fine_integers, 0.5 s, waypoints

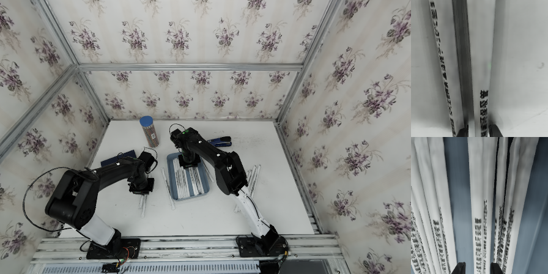R 344 6 52, -4 -2 -100, 22 -98 1, 19. L 232 222 13, -4 1 -100, 2 -100 -1, 15. Camera -128 -52 861, 64 -2 -76, -2 -100 1
34389,618,5245,31110,3398,-592,1862,23224,22173,1333,-31283,-247,604,1494

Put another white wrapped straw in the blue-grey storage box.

32679,-9567,7957,32882,6897,-1102,1918,23870,21955,1555,-31361,-255,214,700
